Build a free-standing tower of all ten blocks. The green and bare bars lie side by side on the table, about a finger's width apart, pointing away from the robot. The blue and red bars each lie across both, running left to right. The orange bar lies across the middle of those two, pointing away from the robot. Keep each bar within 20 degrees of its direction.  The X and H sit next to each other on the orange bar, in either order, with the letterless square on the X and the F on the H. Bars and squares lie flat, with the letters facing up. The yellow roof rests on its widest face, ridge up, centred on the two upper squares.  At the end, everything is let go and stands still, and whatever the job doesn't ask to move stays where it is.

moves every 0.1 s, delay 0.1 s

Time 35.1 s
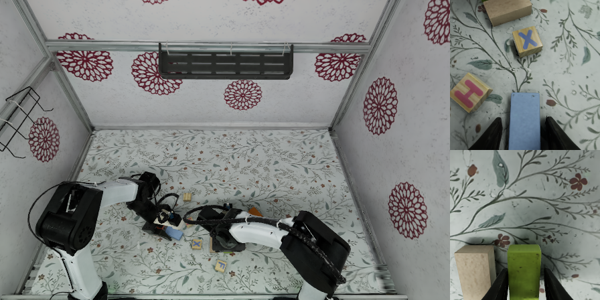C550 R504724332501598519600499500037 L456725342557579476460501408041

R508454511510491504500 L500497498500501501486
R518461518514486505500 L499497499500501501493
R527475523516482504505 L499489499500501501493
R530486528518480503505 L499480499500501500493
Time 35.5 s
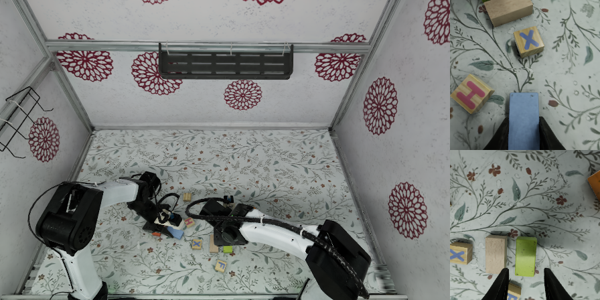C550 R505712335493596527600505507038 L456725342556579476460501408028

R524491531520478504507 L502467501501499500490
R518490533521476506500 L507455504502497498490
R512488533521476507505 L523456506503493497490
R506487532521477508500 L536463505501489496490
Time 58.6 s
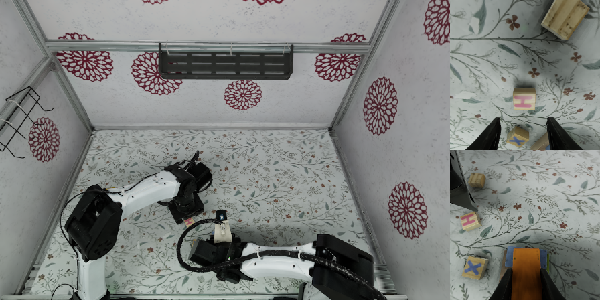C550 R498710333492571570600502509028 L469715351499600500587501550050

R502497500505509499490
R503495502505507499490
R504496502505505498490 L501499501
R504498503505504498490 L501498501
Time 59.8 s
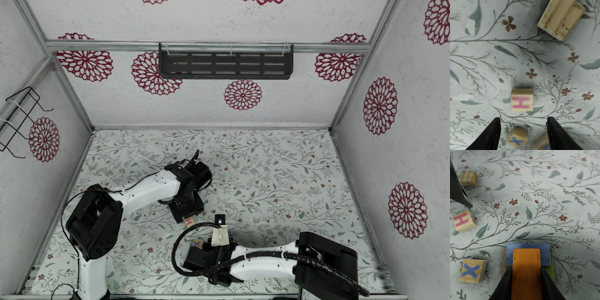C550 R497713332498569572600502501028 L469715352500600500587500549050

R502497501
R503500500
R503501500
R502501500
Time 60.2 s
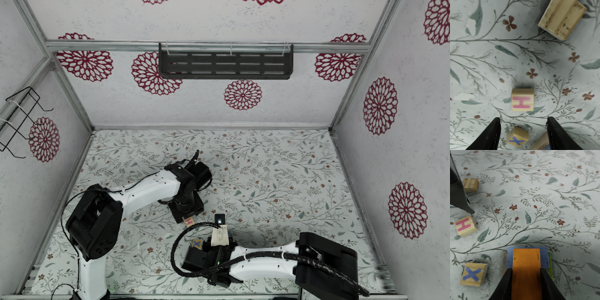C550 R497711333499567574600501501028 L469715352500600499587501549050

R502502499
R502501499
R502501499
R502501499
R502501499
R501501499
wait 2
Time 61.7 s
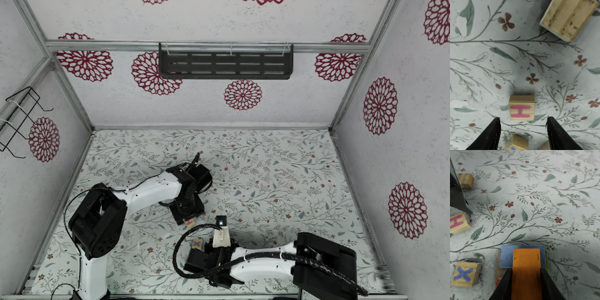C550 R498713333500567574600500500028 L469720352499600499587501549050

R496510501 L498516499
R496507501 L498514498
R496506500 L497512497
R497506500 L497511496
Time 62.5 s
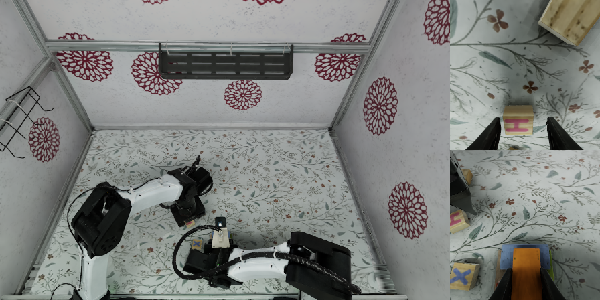C550 R498716333500567574600500500028 L470723352500600500587500549050

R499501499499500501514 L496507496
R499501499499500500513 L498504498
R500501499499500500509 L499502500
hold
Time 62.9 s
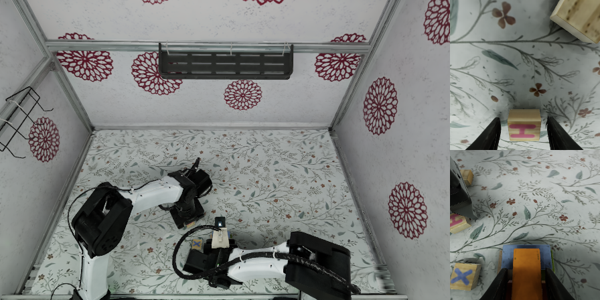C550 R497716333499567574600500500040 L469725351499600499587501549050

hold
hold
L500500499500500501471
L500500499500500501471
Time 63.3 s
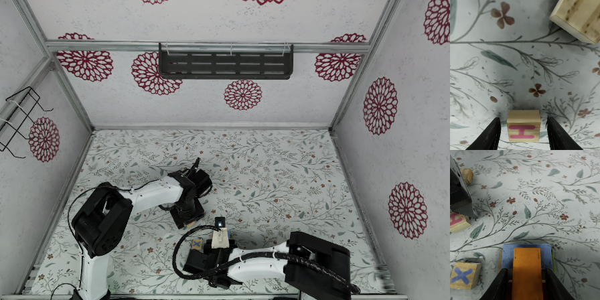C550 R497716333499568573600501500040 L469725351500600499587501549043

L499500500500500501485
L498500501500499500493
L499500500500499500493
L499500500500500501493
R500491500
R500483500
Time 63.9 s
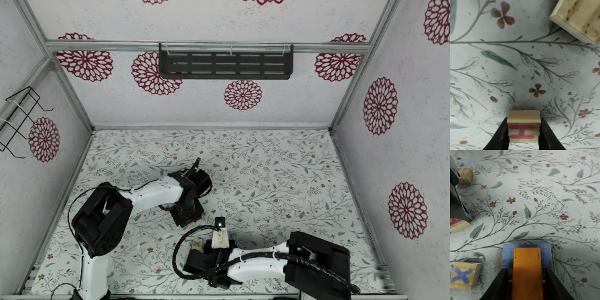C550 R497716333499568573600500500040 L469725351500600499587501549029

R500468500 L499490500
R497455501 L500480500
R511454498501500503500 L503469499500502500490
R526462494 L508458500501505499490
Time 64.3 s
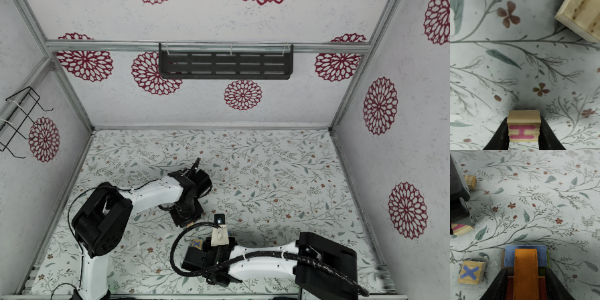C550 R497709332499568573600500501040 L468724351498600498587503549029

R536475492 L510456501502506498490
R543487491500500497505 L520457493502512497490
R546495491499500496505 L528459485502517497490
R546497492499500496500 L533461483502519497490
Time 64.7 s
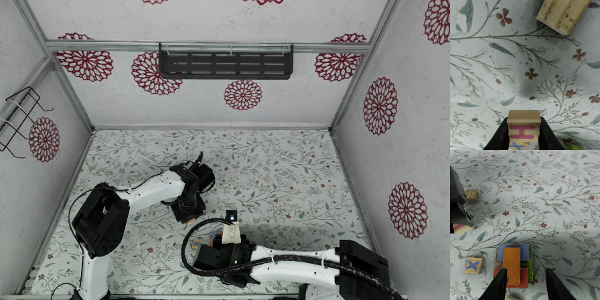C550 R506700330497567574600504500043 L471717350497600497589504545029

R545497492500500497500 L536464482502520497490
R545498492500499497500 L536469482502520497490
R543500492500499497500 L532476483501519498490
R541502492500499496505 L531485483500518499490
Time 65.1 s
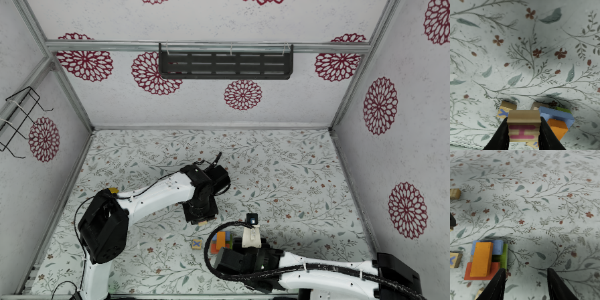C550 R520699327498567574600504499044 L483708345499600500596501527029

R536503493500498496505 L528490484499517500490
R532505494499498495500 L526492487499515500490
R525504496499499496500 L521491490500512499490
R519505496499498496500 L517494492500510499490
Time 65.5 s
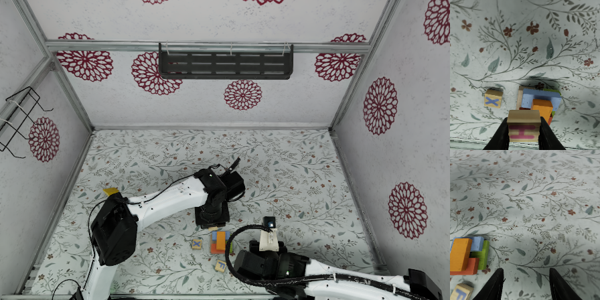C550 R530699325498567574600505499048 L491706340498600500599502512029

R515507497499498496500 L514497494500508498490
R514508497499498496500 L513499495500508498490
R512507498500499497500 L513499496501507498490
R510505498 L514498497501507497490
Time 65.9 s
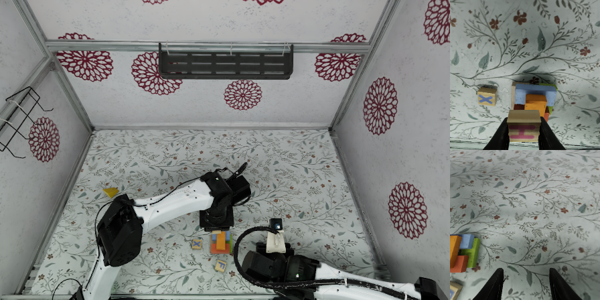C550 R535701324498567574600504499048 L494708338496600499600504506029

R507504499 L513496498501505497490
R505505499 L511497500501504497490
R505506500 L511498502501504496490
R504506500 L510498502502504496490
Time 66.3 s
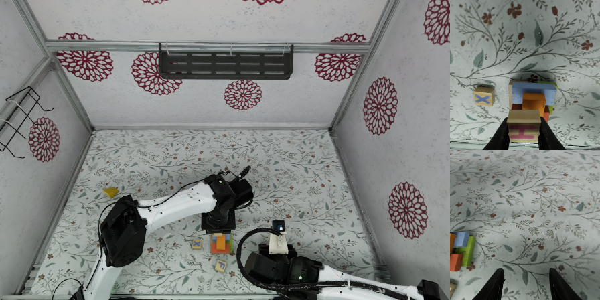C550 R536702324499568574600503499048 L495709336495600498600505503029

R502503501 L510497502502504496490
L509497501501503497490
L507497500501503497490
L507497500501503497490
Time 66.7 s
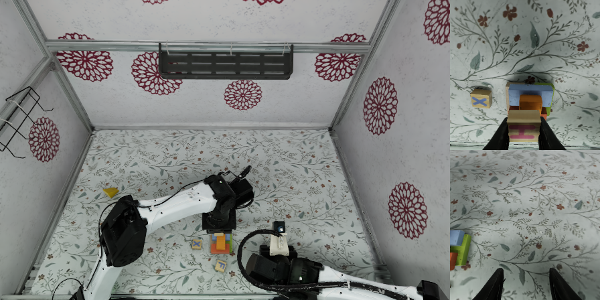C550 R537703324499568573600502499048 L495709337496600499600504502029

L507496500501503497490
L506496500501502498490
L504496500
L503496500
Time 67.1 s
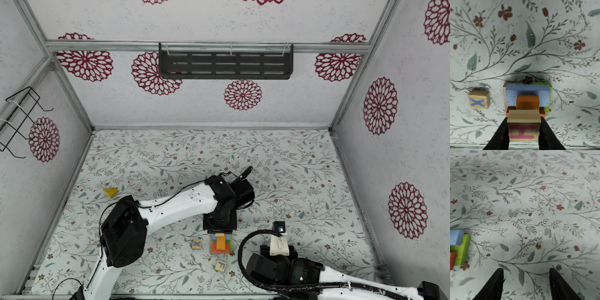C550 R538704324499568574600501500048 L496710337497600499600503500029

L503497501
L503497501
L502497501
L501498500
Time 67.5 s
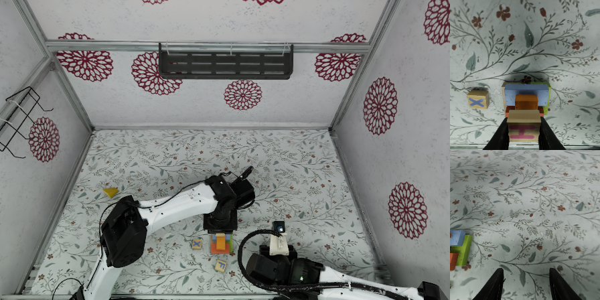C550 R537703324498567574600502501048 L497709337498600500600502500029

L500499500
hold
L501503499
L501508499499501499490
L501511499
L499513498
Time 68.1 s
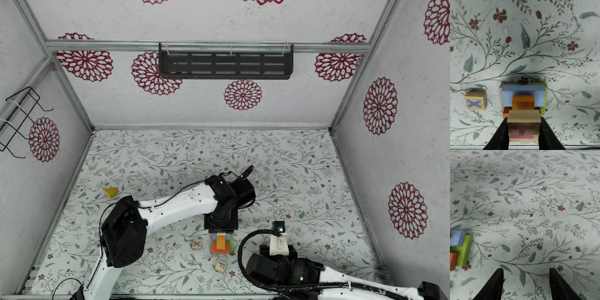C550 R537703324498567574600502501048 L498709337500600501600500500029

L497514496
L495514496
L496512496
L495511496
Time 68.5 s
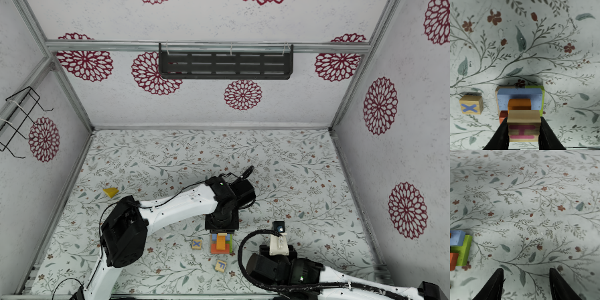C550 R537703324498567574600502501048 L499710338501600501600499499029

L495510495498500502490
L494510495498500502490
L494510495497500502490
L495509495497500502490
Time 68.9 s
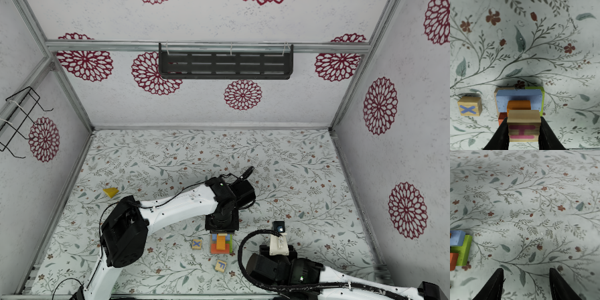C550 R537703324498567574600502501049 L499711338501600501600499499029

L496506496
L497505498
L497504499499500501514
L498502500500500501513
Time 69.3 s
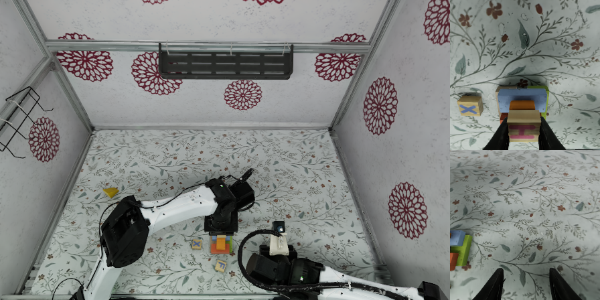C550 R537703324498567574600502501049 L498713337500600500600500499030

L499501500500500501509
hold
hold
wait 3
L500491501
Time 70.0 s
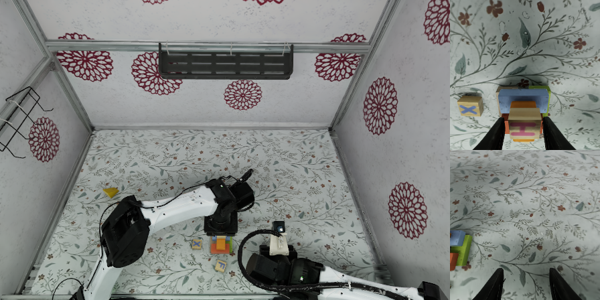C550 R537703324498567574600502501049 L498713336499600499600501499041

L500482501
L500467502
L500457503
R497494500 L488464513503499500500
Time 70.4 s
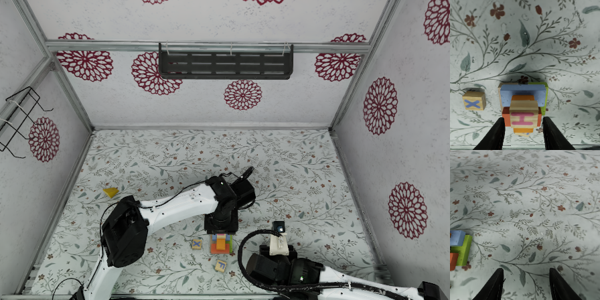C550 R537703324498567574600502501049 L498708337499600499600501499041

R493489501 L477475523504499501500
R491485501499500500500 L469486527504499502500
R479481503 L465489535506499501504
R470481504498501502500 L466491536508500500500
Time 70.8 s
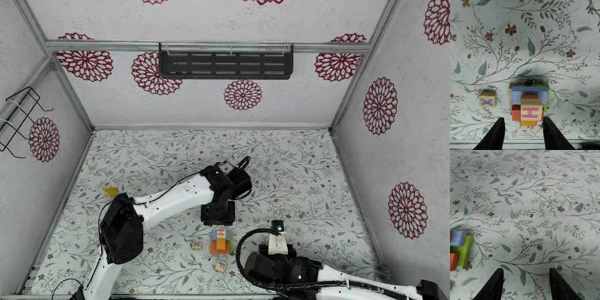C550 R536702324499568574600501500049 L494704342498600500600502500041

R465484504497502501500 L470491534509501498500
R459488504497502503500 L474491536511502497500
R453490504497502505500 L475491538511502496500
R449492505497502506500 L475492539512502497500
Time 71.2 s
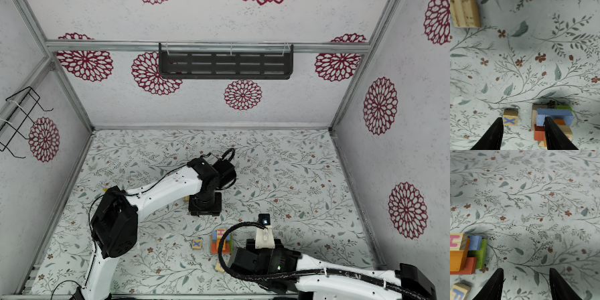C550 R527698326503570572600496499049 L483707352496600502600504501044

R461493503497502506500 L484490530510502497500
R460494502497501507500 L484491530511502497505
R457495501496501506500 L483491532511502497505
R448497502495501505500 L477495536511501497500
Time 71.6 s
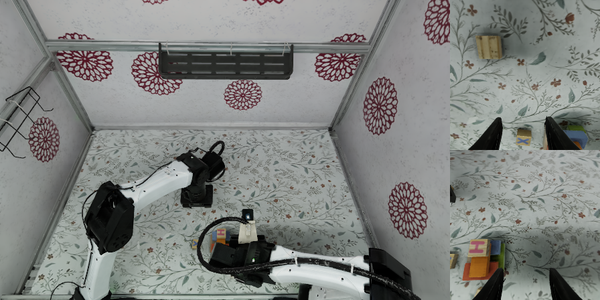C550 R516697328505571571600496497049 L477709360496600507600504501048

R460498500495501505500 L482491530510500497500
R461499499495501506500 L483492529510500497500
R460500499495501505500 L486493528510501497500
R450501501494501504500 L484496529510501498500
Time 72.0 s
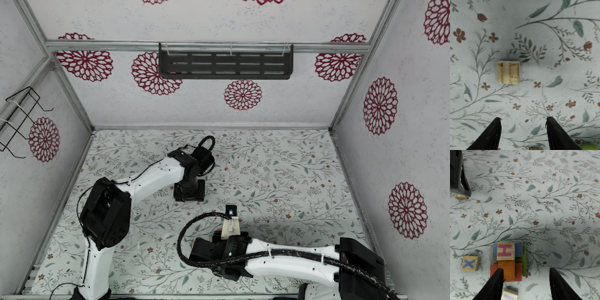C550 R504696330504572569600498495049 L470712368496599510600503502049

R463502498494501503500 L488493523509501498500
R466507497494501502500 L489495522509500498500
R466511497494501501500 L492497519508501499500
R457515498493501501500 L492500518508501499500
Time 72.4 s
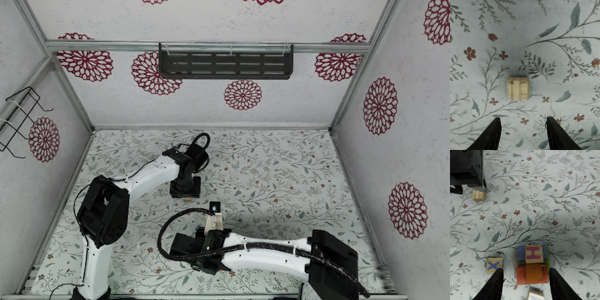C550 R492697332504574567600500494049 L466714373497599514600503501049

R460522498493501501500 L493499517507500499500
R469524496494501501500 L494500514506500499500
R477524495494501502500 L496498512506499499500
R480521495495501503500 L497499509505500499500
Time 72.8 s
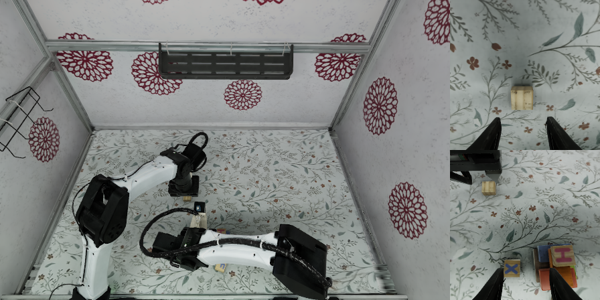C550 R483704334506576564600498493049 L465715375498599516600502500049

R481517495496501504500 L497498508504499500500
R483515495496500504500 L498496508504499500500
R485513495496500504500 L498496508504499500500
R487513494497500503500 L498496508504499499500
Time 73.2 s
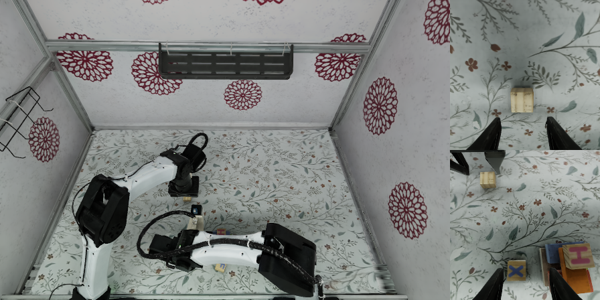C550 R480709334507577563600498492049 L465716375498599517600502500049

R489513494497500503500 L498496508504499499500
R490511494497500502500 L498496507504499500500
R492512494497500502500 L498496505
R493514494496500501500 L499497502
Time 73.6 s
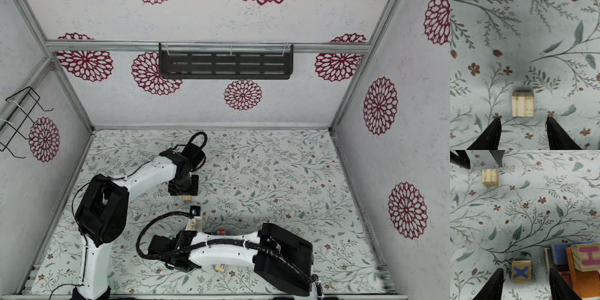C550 R479711334506577563600499491049 L464715377498598519600502501049

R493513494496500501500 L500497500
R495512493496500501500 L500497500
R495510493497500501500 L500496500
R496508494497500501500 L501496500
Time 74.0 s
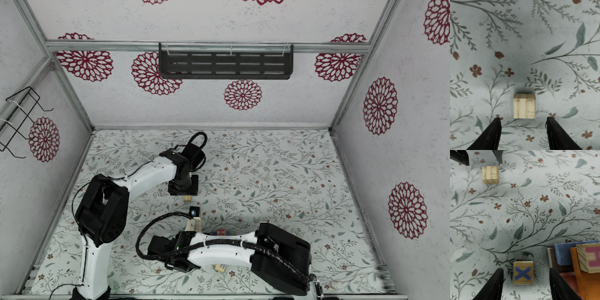C550 R478712334506578563600500491049 L464716377498598520600502501049

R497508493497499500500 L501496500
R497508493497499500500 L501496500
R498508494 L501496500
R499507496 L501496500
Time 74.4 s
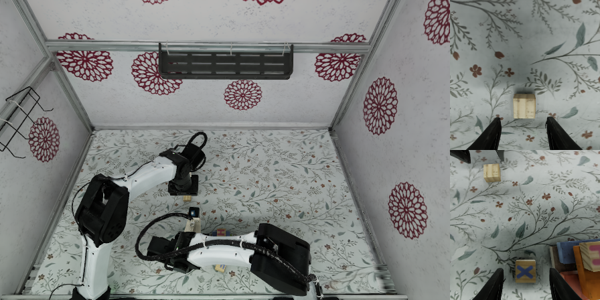C550 R477713333505578562600501492049 L464716377498598520600502501049

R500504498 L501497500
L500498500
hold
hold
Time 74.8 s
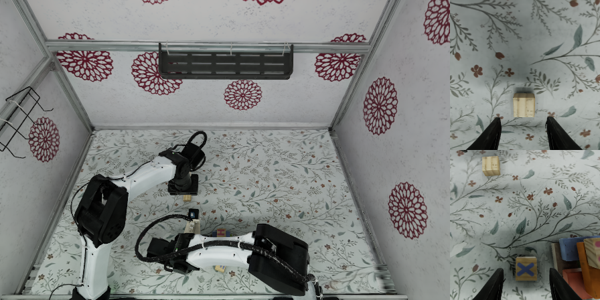C550 R477714332505579561600500492049 L464715378498598520600502501049

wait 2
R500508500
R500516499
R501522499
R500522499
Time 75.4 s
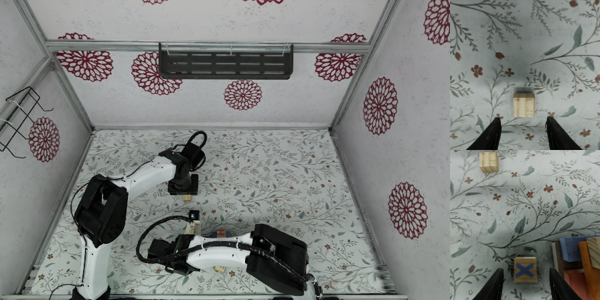C550 R477717332505580560600500492049 L464715378498598520600502501049

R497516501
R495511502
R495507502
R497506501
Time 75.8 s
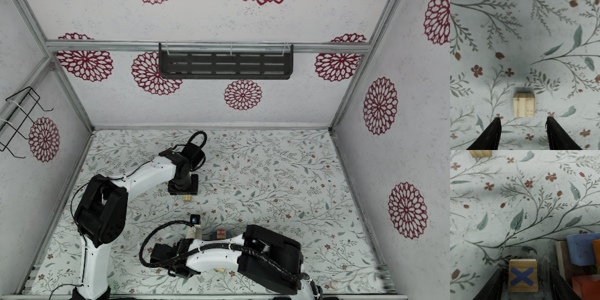C550 R478723332505580560600499492049 L464715378498598520600502501049

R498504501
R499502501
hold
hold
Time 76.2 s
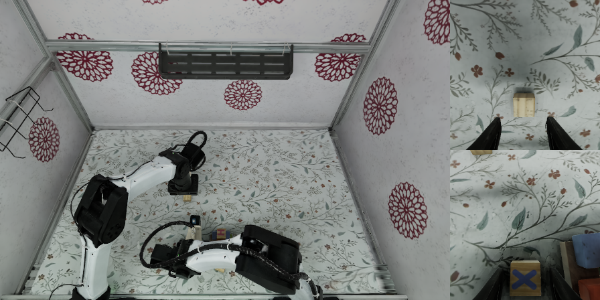C550 R477724332505580560600500492049 L464715378498598520600502501049

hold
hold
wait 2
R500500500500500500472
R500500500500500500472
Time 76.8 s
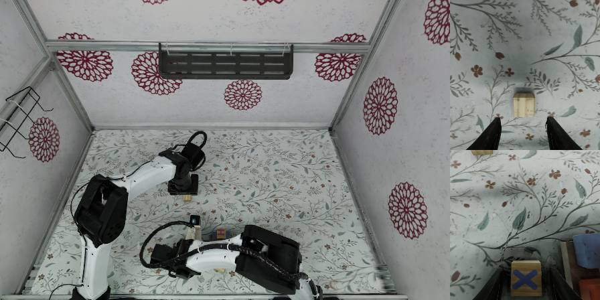C550 R477724332504579561600501492042 L464715378498598520600502501049

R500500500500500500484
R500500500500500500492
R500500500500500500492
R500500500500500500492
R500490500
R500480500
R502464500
